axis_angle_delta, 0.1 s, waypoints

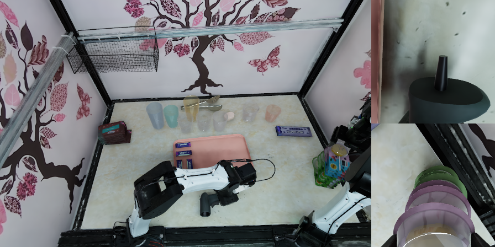R 306 -500 149, 6 0 -100, -55 -84 -3, 68. L 149 -32 38, 5 -5 -100, -95 -32 -3, 33. Camera -120 76 886, 60 5 -79, 2 -100 -5

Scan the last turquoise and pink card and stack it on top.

right position: -0.1 -0.5 0.0; rotation: -0.97 -0.02 -0.26 1.4; gripper: 5.6
left position: 0.2 1.0 -1.2; rotation: 0.88 -0.47 0.01 3.3; gripper: 0.0
